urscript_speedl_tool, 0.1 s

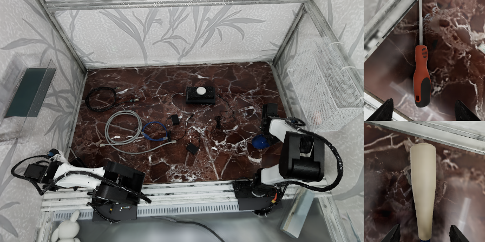R 432 910 401, 49 86 16, 32 -1 -95, 52. L -450 853 226, -18 89 42, 75 -15 64, 64. Camera 939, -1 88 47, 100 1 0

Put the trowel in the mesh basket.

speedl(in_tool([0.005, 0.001, 0.011, 0.00, 0.00, 0.00]), a=5) # right
rq_move(112) # right
speedl(in_tool([0.000, 0.000, 0.000, 0.00, 0.00, 0.00]), a=5) # left
rq_move(82) # left
